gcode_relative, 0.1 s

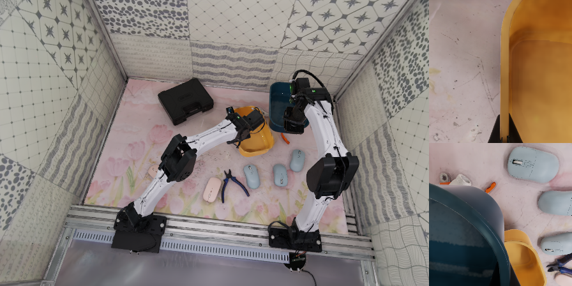R 395 -246 194, 13 -1 -99, -99 3 -13, 4. L 406 -39 88, 45 7 -89, 36 -93 11, 4. Camera -117 20 983, 47 3 -88, 10 -99 2

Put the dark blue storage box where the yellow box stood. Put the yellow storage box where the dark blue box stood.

T1 G91 G1 X1.3 Y-2.2 Z0.9 A0.0 B-0.2 C-0.4 S0.0
T2 G91 G1 X0.1 Y-2.6 Z-0.8 A0.0 B0.0 C0.0 S0.0
